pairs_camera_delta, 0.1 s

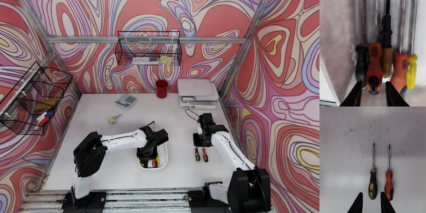R 222 203 841, -2 41 91, 100 1 2, 25. L -72 281 844, -13 60 79, 99 5 12, 33. Camera 883, 0 -64 -77

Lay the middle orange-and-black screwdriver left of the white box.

R: position x=+0 y=+2 z=-5 rotation rx=-0.2 ry=+0.6 rz=-0.4 grip=-1 | L: position x=-2 y=+6 z=+6 rotation rx=-0.4 ry=+0.2 rz=+0.4 grip=+1
